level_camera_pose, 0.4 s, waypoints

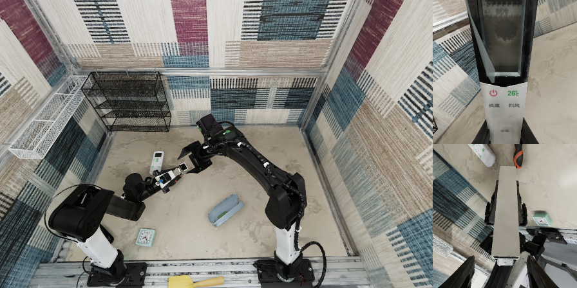R -124 640 428, -74 68 -3, 52 53 -67, 57. L -176 749 463, 77 8 64, 52 51 -69, 28. Camera 890, -1 77 64, 100 1 0
R469660357426568497552553433057 L456687366577508564552551431028

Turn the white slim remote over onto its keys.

R466664357428569495553551433056 L456687366576508564552551432016
